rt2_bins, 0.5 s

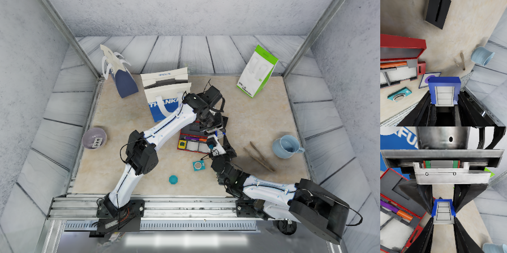R 278 -137 129, 97 -3 -22, 10 -83 55, 35. L 311 -131 132, -19 -56 -81, 11 -83 55, 44. Camera 0 0 850, 43 0 -90, 0 -100 0

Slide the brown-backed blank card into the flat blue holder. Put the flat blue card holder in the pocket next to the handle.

0 128 128 128 127 128 128 115 127 128 128 127 128 128 255
